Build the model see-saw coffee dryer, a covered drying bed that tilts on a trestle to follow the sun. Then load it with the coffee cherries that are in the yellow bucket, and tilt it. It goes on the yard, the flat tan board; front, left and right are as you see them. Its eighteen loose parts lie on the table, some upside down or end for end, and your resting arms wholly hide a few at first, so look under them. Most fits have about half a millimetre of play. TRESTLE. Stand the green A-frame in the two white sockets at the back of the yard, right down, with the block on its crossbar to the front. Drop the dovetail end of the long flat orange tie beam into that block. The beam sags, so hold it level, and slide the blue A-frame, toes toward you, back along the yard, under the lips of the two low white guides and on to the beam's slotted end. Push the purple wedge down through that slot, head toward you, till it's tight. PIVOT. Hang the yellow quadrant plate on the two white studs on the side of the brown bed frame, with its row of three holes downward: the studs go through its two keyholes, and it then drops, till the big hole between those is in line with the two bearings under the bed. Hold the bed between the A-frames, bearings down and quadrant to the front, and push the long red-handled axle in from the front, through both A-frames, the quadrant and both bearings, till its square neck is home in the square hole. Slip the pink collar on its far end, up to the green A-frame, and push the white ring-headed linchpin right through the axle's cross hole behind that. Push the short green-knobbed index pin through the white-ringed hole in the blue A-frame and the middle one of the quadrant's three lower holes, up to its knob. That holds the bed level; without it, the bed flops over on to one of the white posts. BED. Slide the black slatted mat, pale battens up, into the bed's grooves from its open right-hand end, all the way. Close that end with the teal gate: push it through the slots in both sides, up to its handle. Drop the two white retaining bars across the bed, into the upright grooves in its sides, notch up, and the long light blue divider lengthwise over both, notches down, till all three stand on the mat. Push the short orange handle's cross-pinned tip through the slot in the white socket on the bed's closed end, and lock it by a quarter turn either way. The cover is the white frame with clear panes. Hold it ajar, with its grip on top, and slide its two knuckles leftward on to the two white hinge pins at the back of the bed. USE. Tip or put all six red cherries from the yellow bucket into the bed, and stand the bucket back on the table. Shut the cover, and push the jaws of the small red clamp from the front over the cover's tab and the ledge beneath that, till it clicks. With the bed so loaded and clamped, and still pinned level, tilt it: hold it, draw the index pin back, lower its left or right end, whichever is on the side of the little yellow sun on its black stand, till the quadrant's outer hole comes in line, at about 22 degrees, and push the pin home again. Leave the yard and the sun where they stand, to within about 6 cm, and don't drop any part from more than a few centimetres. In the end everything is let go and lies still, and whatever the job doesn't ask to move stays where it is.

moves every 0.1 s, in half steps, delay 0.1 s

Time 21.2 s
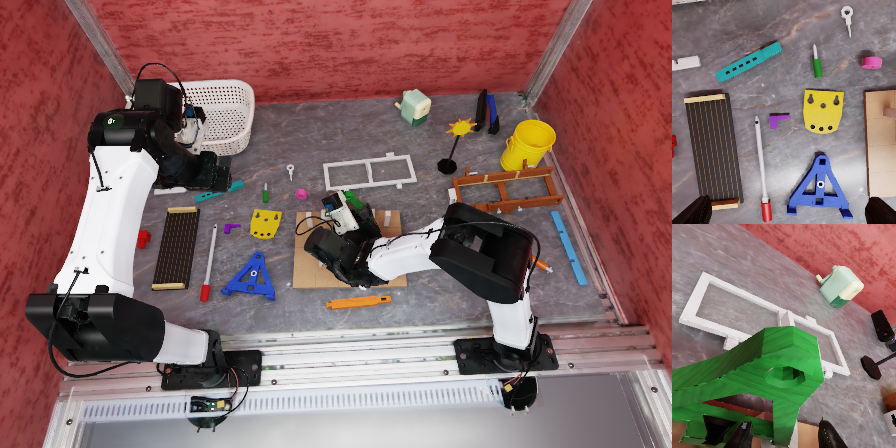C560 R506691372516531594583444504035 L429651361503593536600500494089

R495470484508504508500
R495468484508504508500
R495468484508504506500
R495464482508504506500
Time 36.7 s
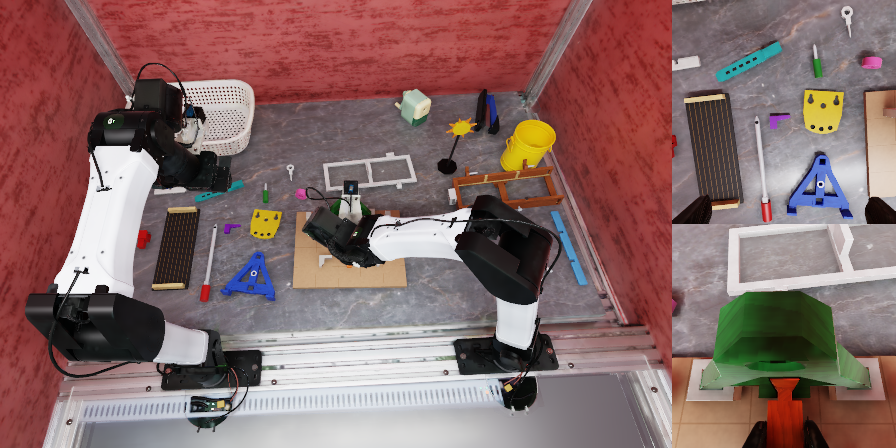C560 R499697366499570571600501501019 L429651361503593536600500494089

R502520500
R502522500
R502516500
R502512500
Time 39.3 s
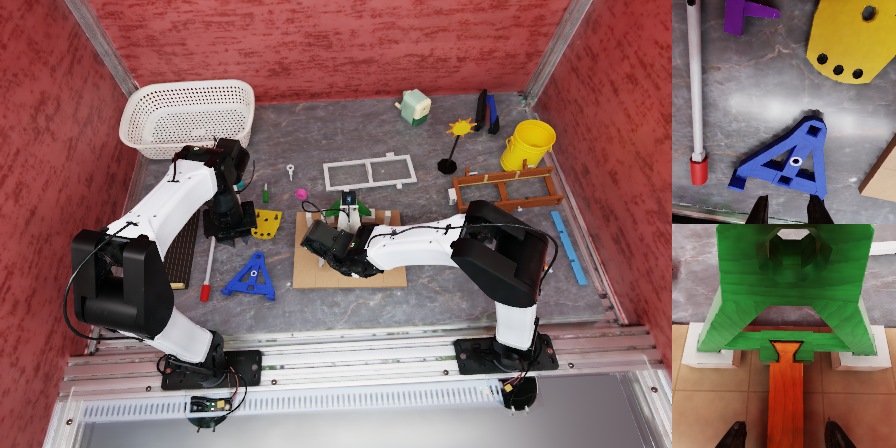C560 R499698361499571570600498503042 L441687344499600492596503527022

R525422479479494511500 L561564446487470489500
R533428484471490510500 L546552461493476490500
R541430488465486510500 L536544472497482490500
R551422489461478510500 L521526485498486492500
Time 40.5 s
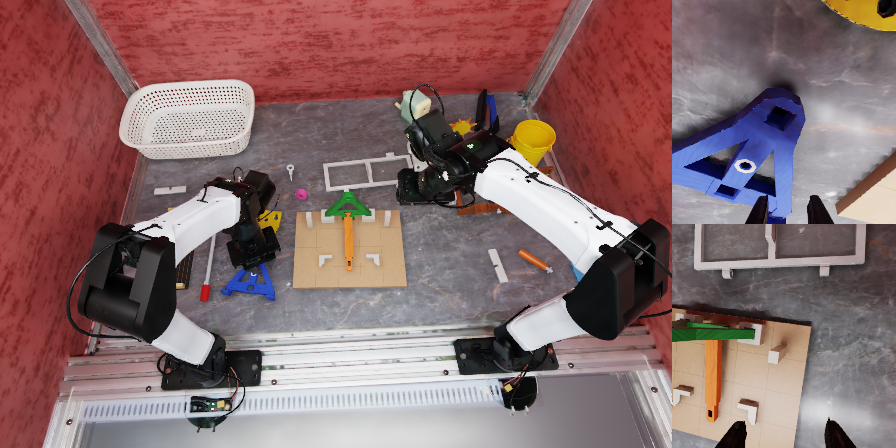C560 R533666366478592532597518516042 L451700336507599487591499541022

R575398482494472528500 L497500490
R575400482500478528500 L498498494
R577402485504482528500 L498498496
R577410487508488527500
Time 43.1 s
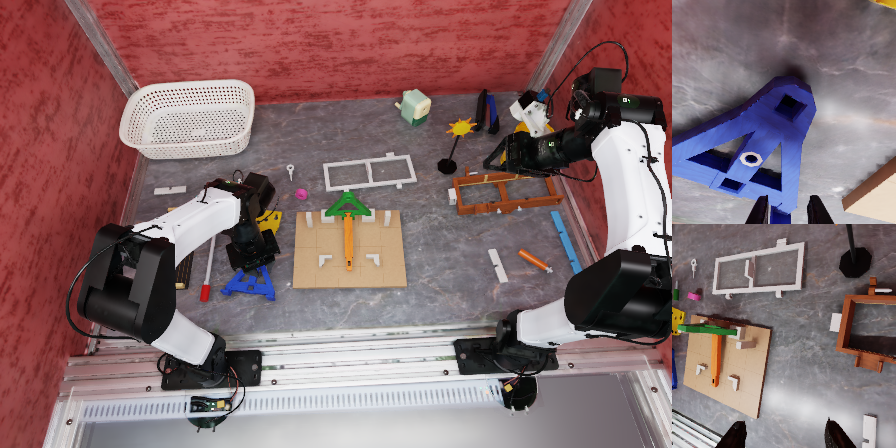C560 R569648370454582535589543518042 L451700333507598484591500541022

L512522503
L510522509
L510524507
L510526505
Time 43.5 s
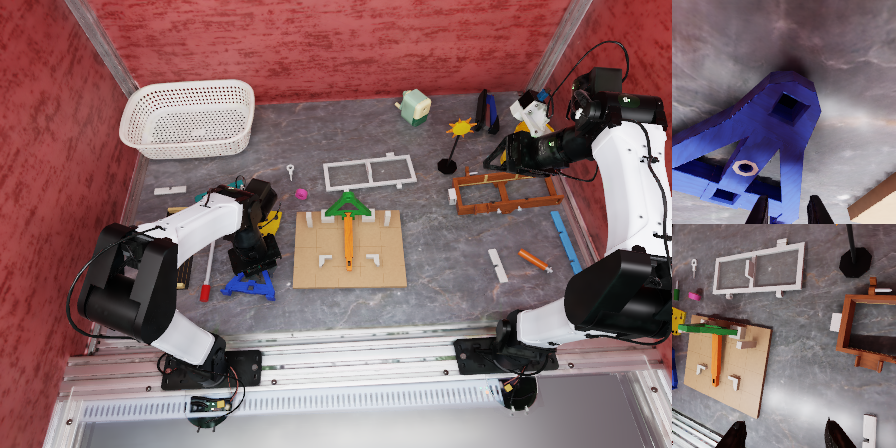C560 R569648370454582535589543518042 L452703332508598484592499540022

L510526505
L508522506
L508520506
L506520504
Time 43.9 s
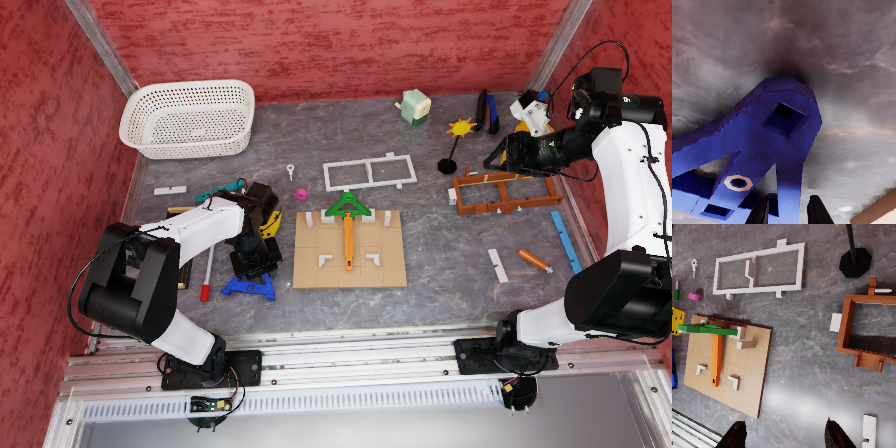C560 R569648370454582535589543518042 L452705332508599485592498540022

L506518502
L504514502
L504510502
L504510502
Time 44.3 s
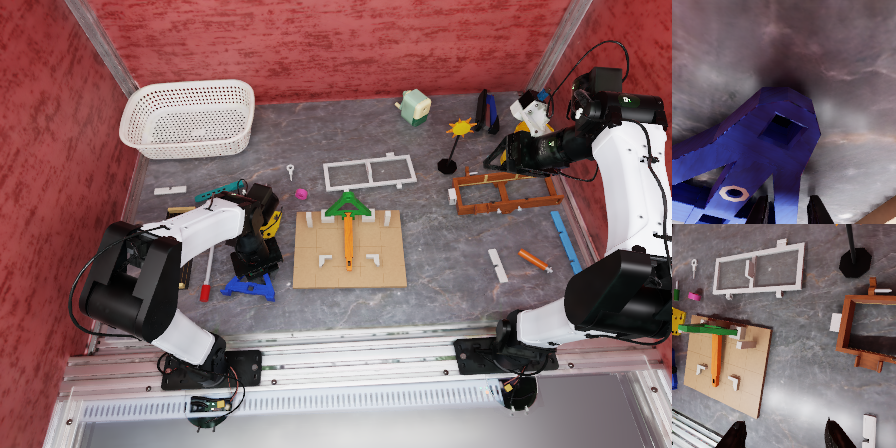C560 R569648370454582535589543518042 L452706332508599486591498540022

L504508502
L504510502
L504508502
L504504504
L502500502500498500478
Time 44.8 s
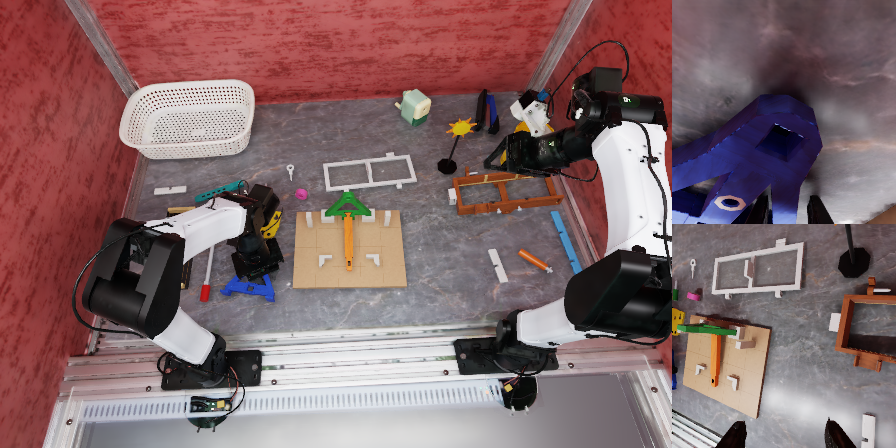C560 R570648370454582535589542518042 L453707332508598485591499541022

L502500502500498500478
L504500504500500500489
L504500504500500500489
L502500504500500500489
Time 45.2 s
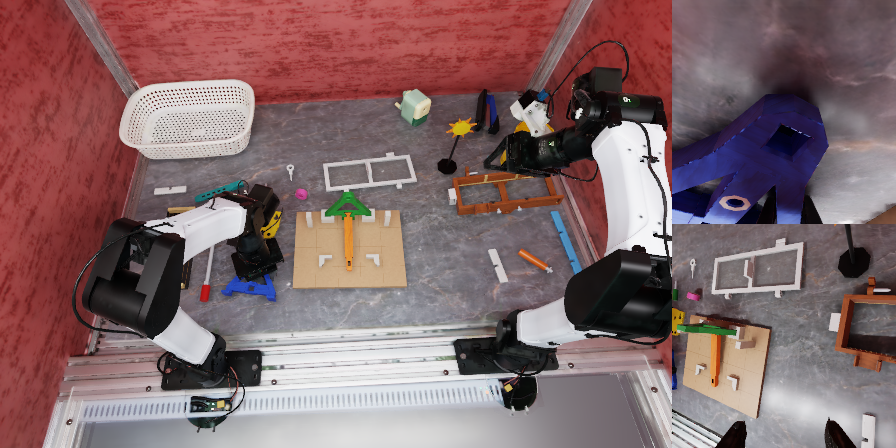C560 R570648370454582535589542518042 L453707332508598484591499542012

L502500504
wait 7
L500494502
L500486500
L500478502
L498472502
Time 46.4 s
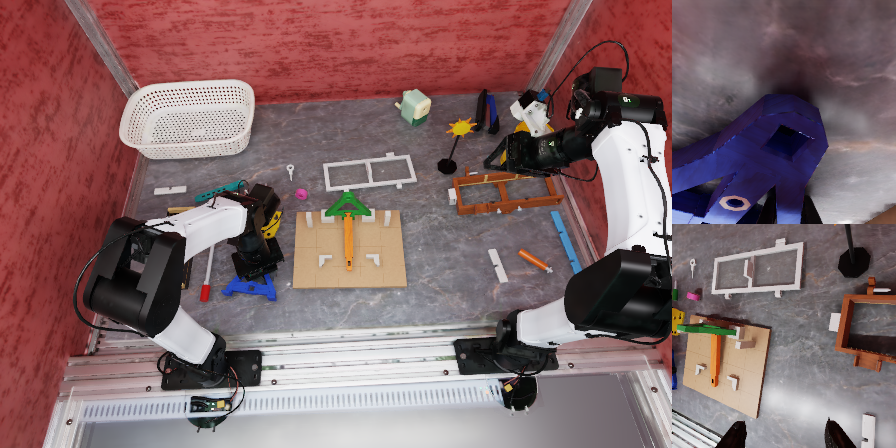C560 R570648370454582535589542518042 L453707332508598484591499542012

L498458500
L496450494500500502490
L492432494504502508490
L488420493509504513490
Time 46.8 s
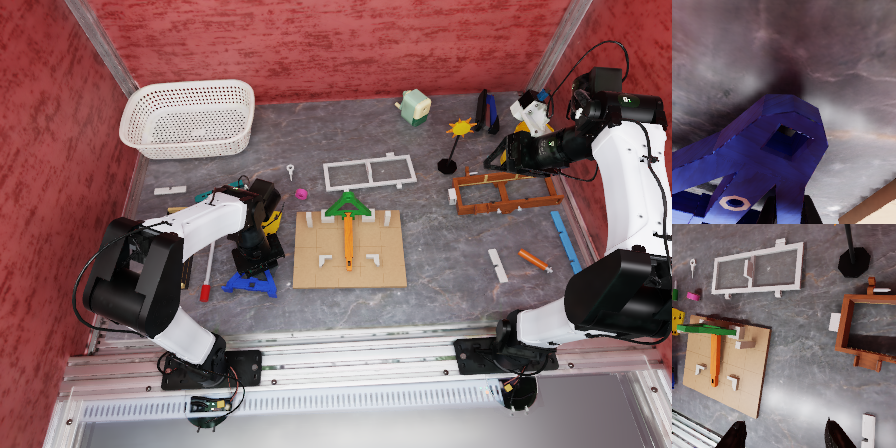C560 R570648370454582535589542518042 L454703333509598484591499542012

L484422501521506525490
L480432507530504536490
L481450517542502543490
L484460531552500543490
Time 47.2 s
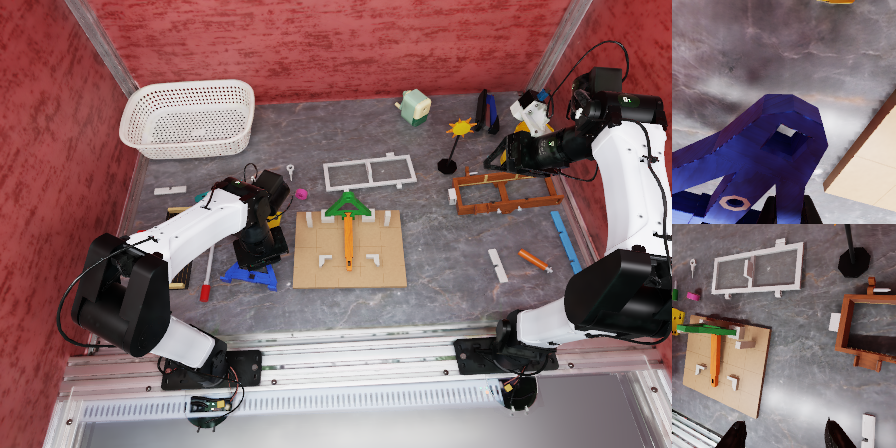C560 R570648370454582535589542518042 L455694334500600494593502537012

L490464541558496535490
L495468550560492530490
L499472550559490522490
L503472548555490517490
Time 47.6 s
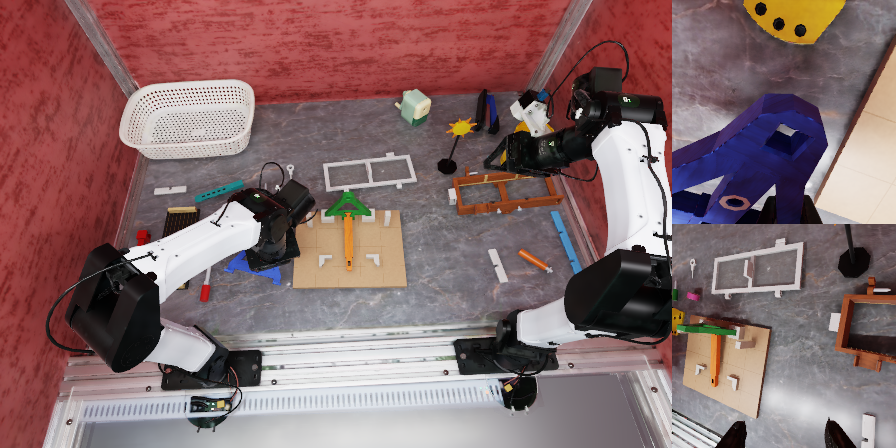C560 R570648370454582535589542518042 L458691338485598516594508535012

L507470547555490511490
L513466545556490507490
L518464541556490503490
L522460539556490499490
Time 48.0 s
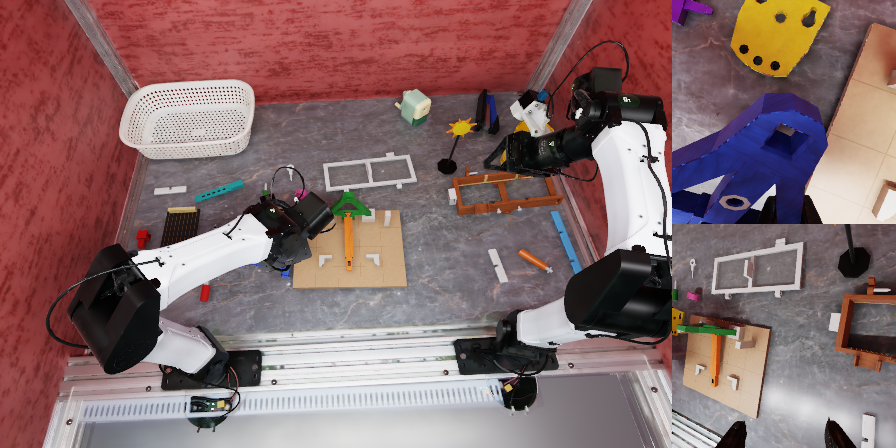C560 R570648370454582535589542518042 L462691342481591536593506536012

L524458537556488495490
L526456536556488493490
L530452532557488489490
L532452528557488487490
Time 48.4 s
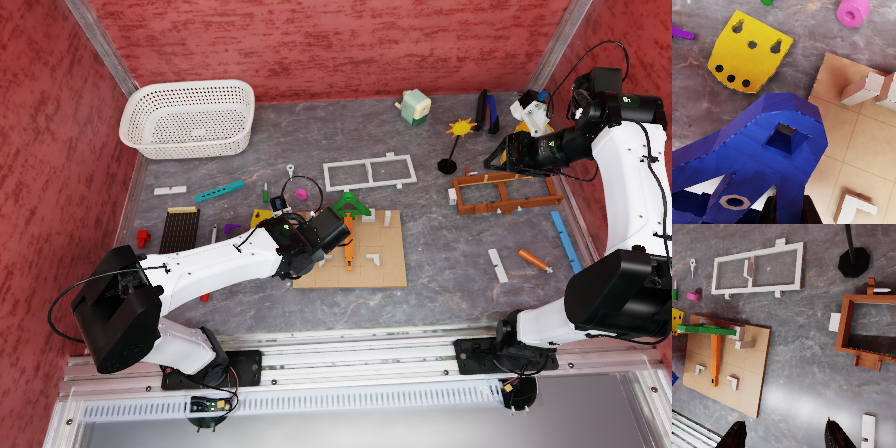C560 R570648370454582535589542518042 L469689345482583553593496537012

L533452524555488485490
L535452520555488483490
L535452516553488481490
L537454512551488479490
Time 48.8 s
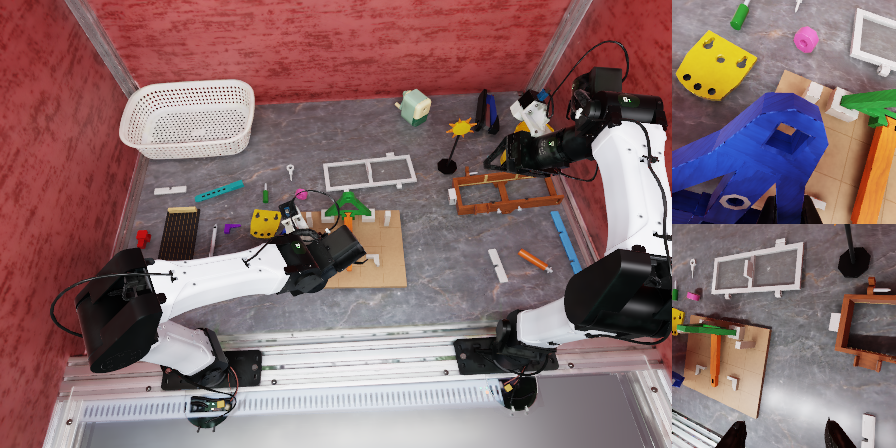C560 R570648370454582535589542518042 L477685346488572569592482535012

R498480506504496500460 L536458508549488479490
R495460512508492498460 L536460504547490477490
R488462537524482493479 L536462500545490477490
R479478553537470488500 L536460496544490475490
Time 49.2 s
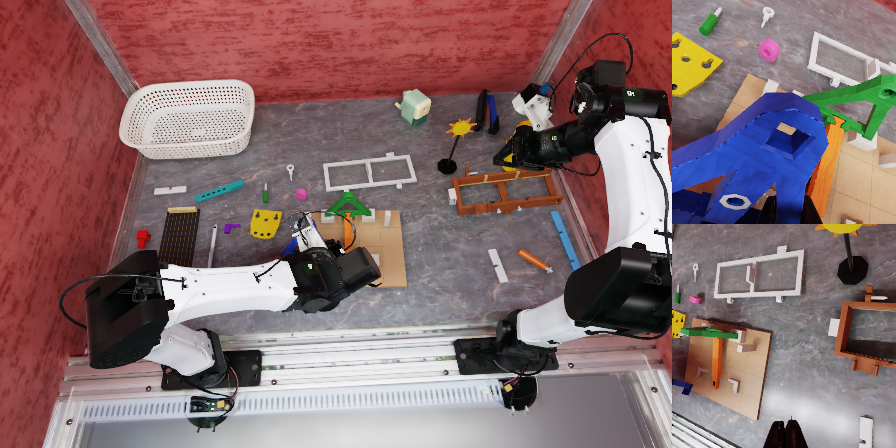C560 R570644372455581537589541519000 L486682344495559580589466531012

R462510564545460485500 L539462492544490475490
R450526573553454481500 L535464488542492474490
R438542568553452479500 L533470484539492476490
R432542564557454479500 L531472482539492476490
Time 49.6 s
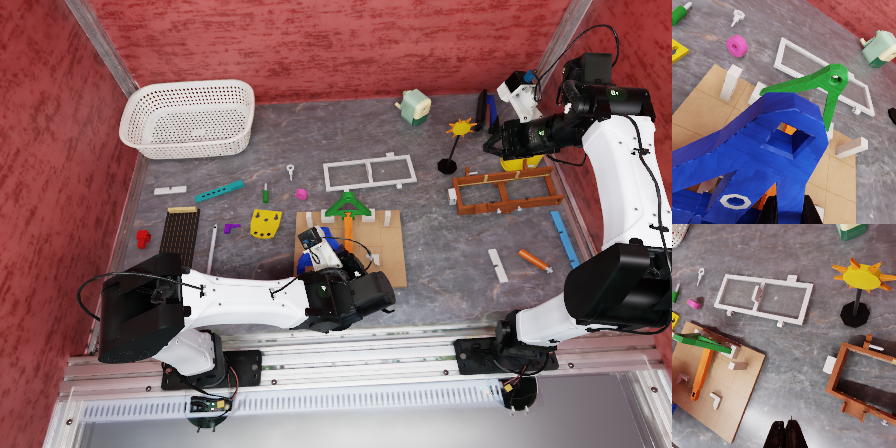C560 R565646380453577543586530541000 L495681340502548588585452524012

R451520549547468485500 L516472493531492482490
R474498535537482490500 L498472502525490487490
R495480524526492494500 L485470511519490491490
R499482512518496495500 L483472513514490495490
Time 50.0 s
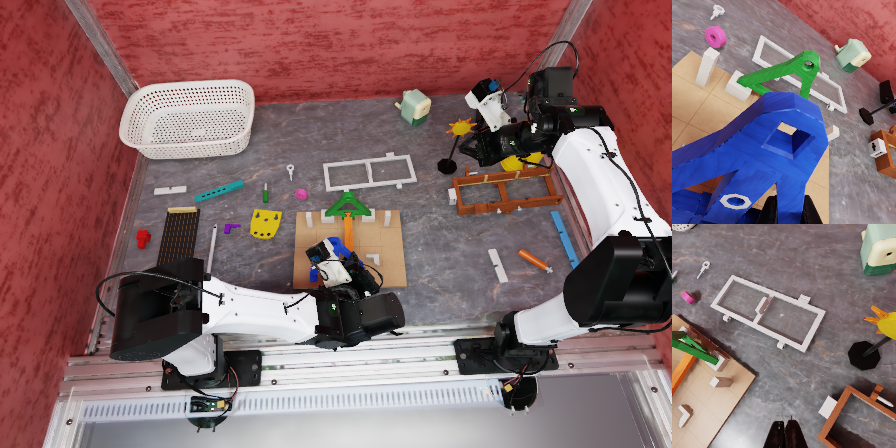C560 R557652386450573547580518558000 L500680337507539592581444518012

R498488502512496497500 L481476511512490497490
R498490500510496497500 L483476511512492499490
R498492498508498498500 L485478509510492499490
R498498498 L488484507508494498490
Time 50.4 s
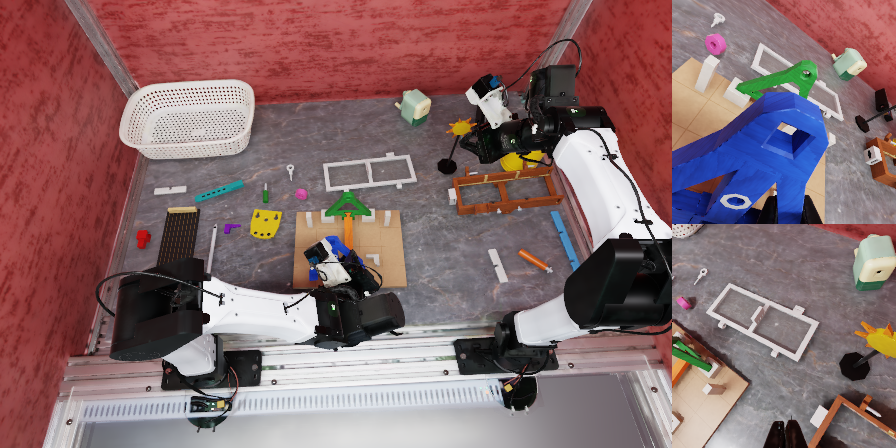C560 R557650387450570551579513559000 L500679338505536593580443518011

L492486506504496498490
L494490502
L498496500
hold
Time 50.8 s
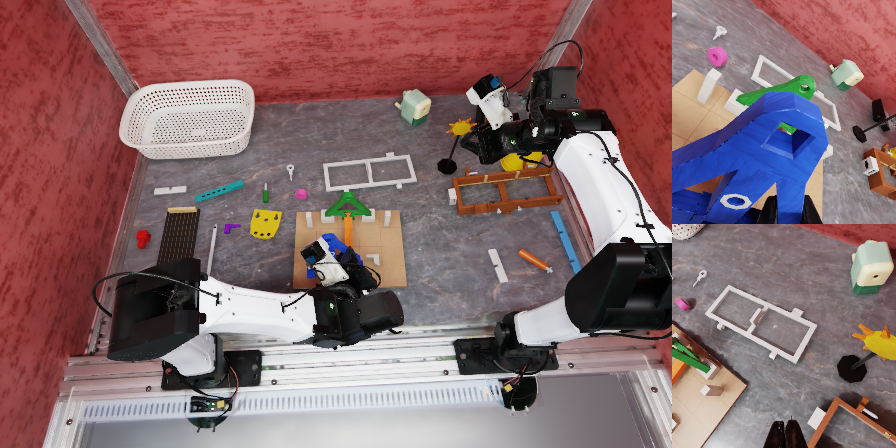C560 R557650387450570552579512560000 L499677339503533594579441518011

hold
hold
hold
hold
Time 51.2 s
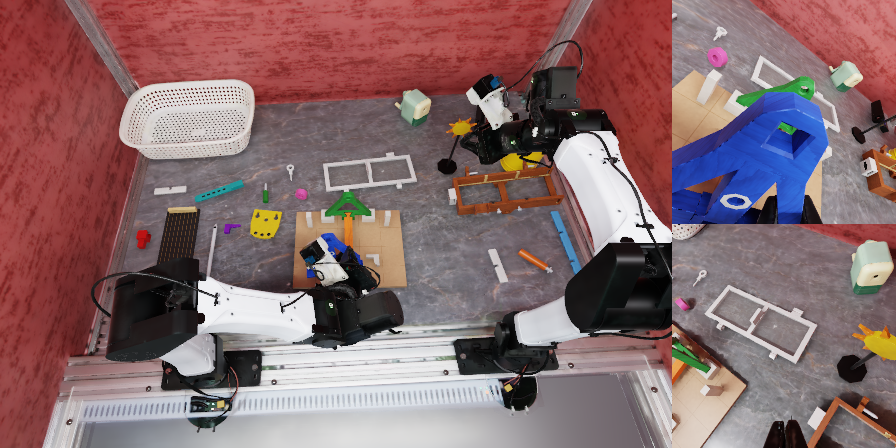C560 R557650387450570552579512560000 L498677339503533594579441518011

hold
R472518502512488495500 L517506487506504498490
R442534507525478489500 L530512472512506495490
R412546503535468486500 L538518464516508495490
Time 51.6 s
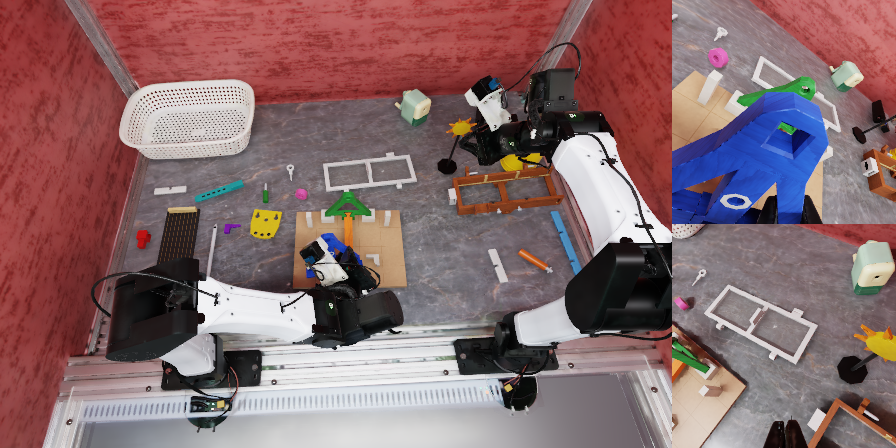C560 R555652386450570552578510562000 L499677338503532595579441517011

R400538504543466485500 L540528460520508497490
R394528498549470487500 L534530468520506499490
R388522491551472489500 L530528472520504501490
R391518482547476493500 L523528477518504505490
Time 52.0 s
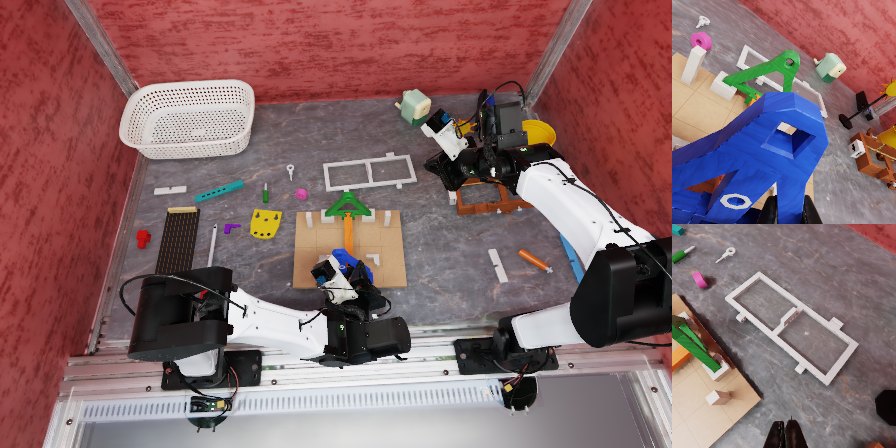C560 R538665381445567549564497576000 L504681332509525596580440509011

R397514478542482494500 L519528481518504507490
R413506481536490498500 L511528487515502511490
R425502482532494500500 L509528490513502511490
R441496486526500502500 L506522496509500511490
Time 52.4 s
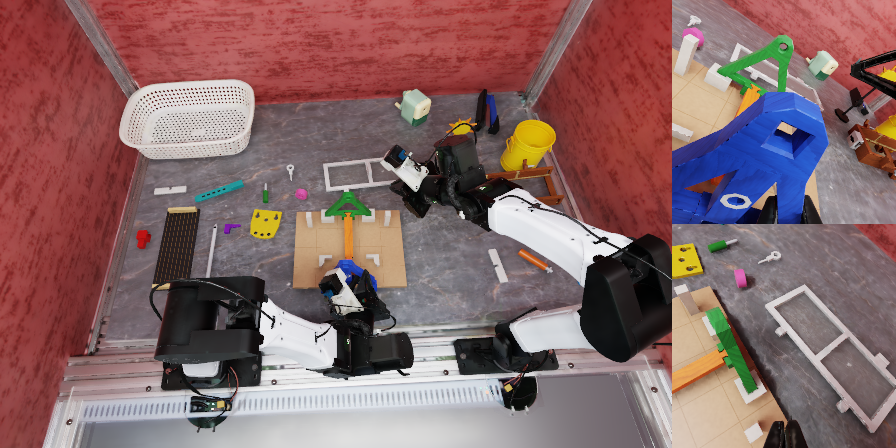C560 R523672374441563550552483584000 L507685330510519598582442503011

R449496487520504503500 L504518500508500508490
R453496487516506503500 L502516502506500506490
R455500485512508503500 L502514504506500506490
R459506486510510501500 L500514504504500506490
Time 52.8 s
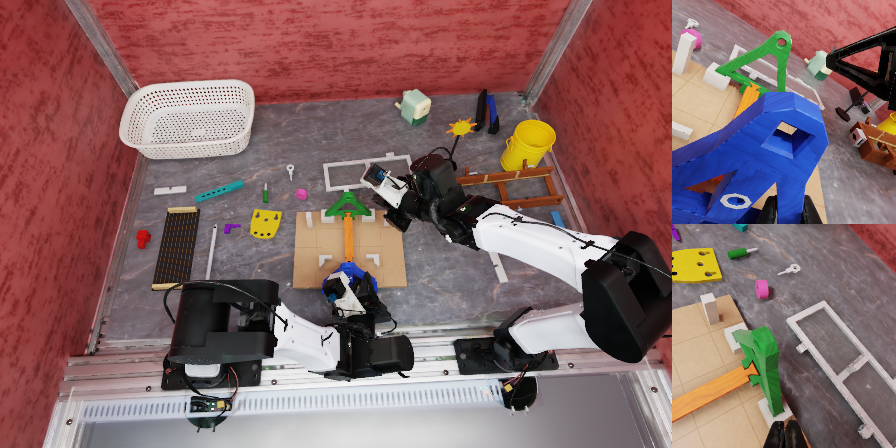C560 R512675368440559553548474584000 L508688330510517598583445501011

R461514488508512498500 L502512502504500506490
R462522492506516496500 L500512504
R466530496504518494500 L500514506
R470534504505522490500 L498514508
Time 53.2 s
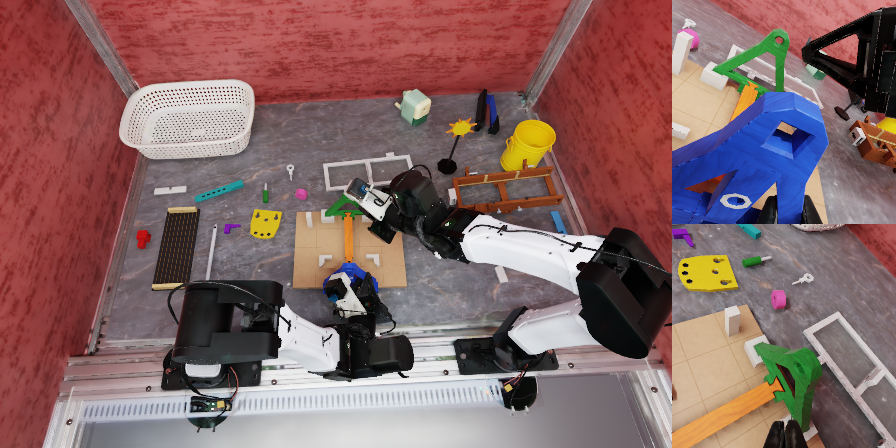C560 R505677363441559556548470583000 L508688330510516598584446500011

R473532510507524490500 L498514508
R479526521507526490500 L500512506
R478514529510526493500 L500514506
R480502535510524495500 L500514506
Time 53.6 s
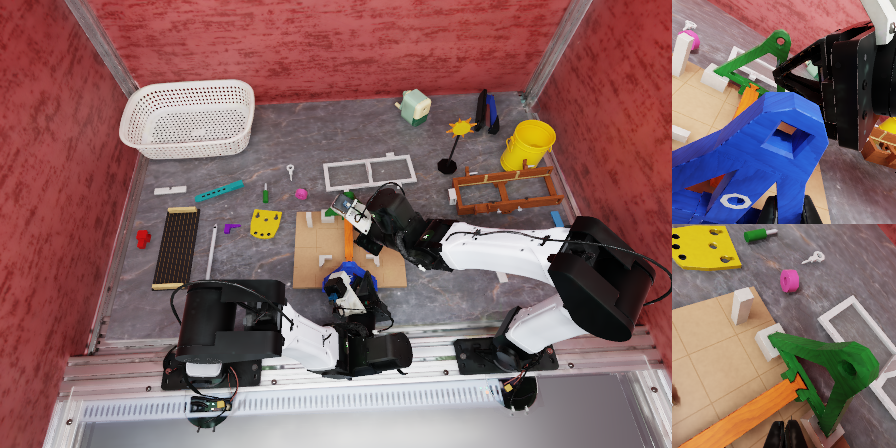C560 R501685361450563559550465579000 L508689331510515598584446500011

R480500535512522497500 L500514506
R486502535510520497500 L500514506
R488504533510520497500 L500514506
R488504533508518498500 L500516506
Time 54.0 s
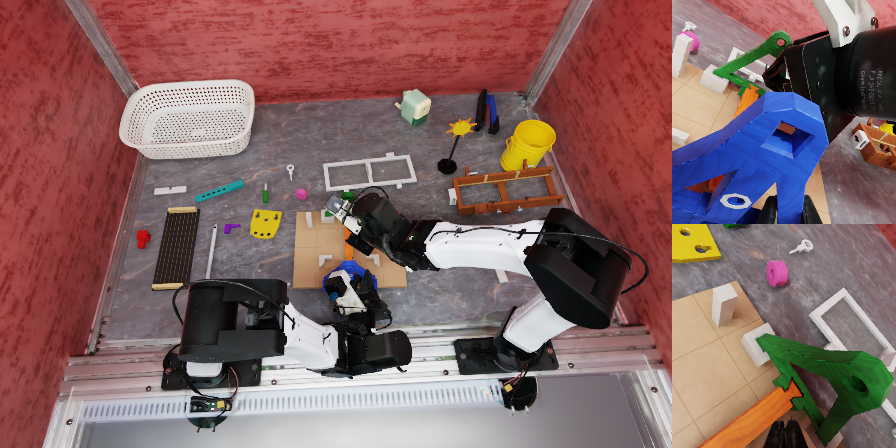C560 R500688364459564565554459574000 L508689332509515598584446500011

R486502533508516498500 L500518506
R488502533508514498500 L502516506
R488504531508514498500 L502516506
R492506532508514498500 L504516506
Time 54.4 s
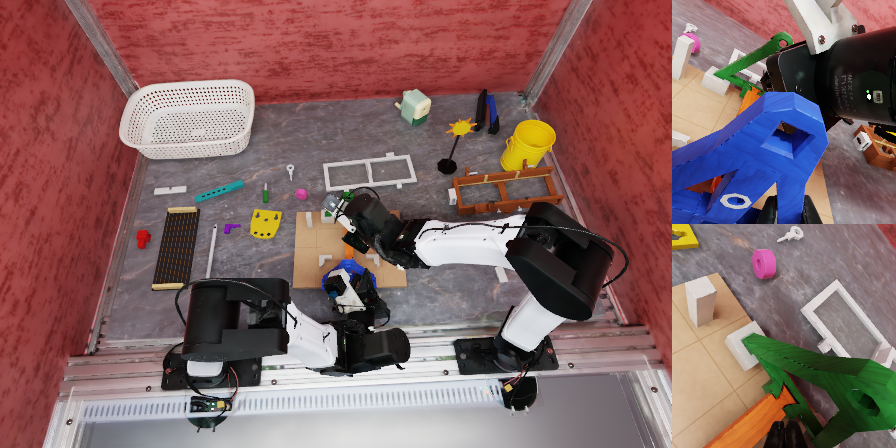C560 R500691367465564569556456570000 L507689332509514599584446500011

R494508534508514498500 L504518504
R494510534508514500500 L504520504
R492512532506512500500 L504518506
R490504527506510502500 L504518504
